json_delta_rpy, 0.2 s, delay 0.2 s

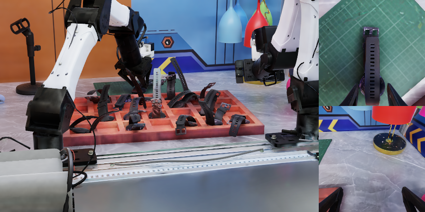R 374 -317 82, 91 -15 -40, -14 -99 4, 96. L 508 14 36, 34 -29 -89, -67 -75 -1, 47. Camera -1071 299 471, 93 -21 -30, -22 -98 0

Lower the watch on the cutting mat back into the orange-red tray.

{"left": {"position": {"x": 0.2, "y": 0.2, "z": 0.9}, "rotation": {"roll": 0.1, "pitch": 0.5, "yaw": -0.3}, "grip": 0.15}}
